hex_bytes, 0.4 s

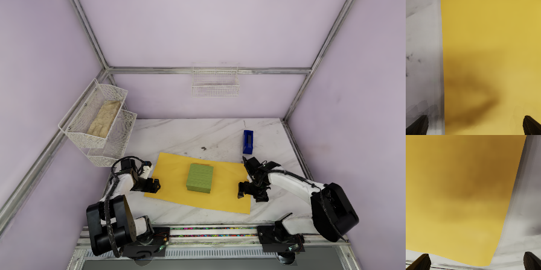R 234 843 280, -19 97 -15, 97 17 -15, 91. L -268 851 343, 24 93 27, 97 -20 -16, 92. Camera 885, 1 78 63, 100 -1 0

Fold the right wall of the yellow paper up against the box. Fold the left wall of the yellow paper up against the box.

81F8188AE80680080900D7C67E889F7F47FE803004
